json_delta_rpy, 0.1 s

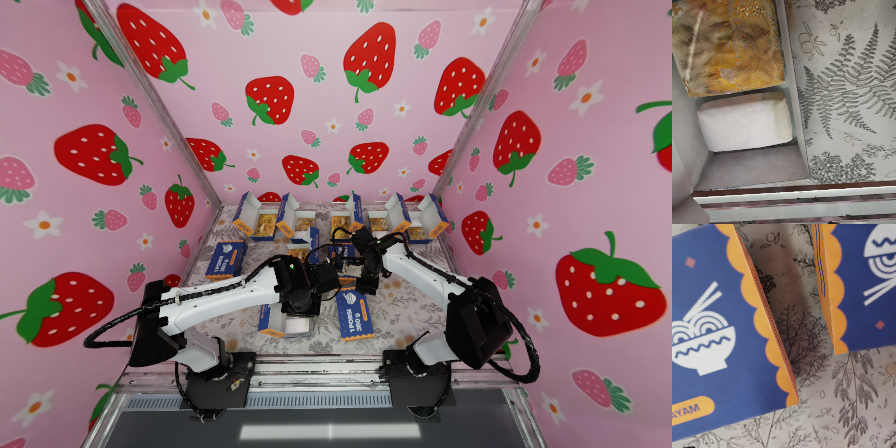R 231 -152 110, 6 12 -99, 98 -21 3, 74. L 124 41 157, 6 2 -100, -9 -100 -2, 31. Camera -73 -51 800, 64 -1 -77, -1 -100 0

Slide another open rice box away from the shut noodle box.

{"right": {"rotation": {"roll": -0.1, "pitch": 0.1, "yaw": 0.2}}, "left": {"position": {"x": -3.2, "y": -3.0, "z": -12.5}, "rotation": {"roll": 1.2, "pitch": 0.1, "yaw": 0.6}}}
